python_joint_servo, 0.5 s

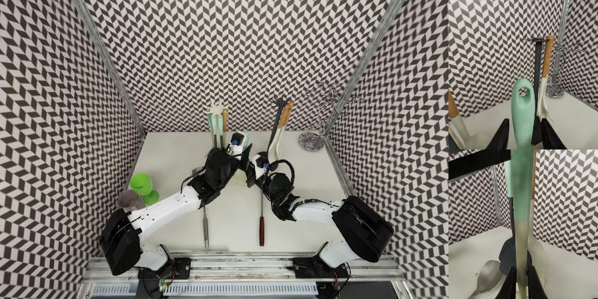R joints 41 88 34 59 2 0, 345 -19 232, 78 62 7, 62 -78 0, 9. L joints -49 82 62 19 -16 1, 349 -15 344, 85 -53 -3, -53 -85 -1, 34. Camera -111 57 883, 63 1 -78, 0 -100 -2
right.servo_j([0.710, 1.542, 0.599, 1.027, 0.033, -0.004])
right.gripper.move(0.009)
left.servo_j([-0.854, 1.431, 1.087, 0.324, -0.285, 0.017])
left.gripper.move(0.034)

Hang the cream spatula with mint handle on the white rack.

right.servo_j([0.709, 1.542, 0.599, 1.027, 0.035, -0.003])
right.gripper.move(0.000)
left.servo_j([-0.854, 1.439, 1.086, 0.343, -0.290, 0.019])
left.gripper.move(0.000)
